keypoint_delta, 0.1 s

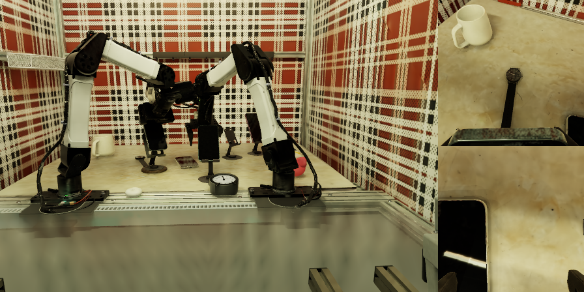R -68 254 1280, -11 95 31, 95 1 31, 89. L -253 161 1203, -47 55 69, 84 4 54, 71. Camera 338, 0 21 98, 100 1 0

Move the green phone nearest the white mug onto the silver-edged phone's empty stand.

R500500500495500498504500501 L503454476493505488517504508
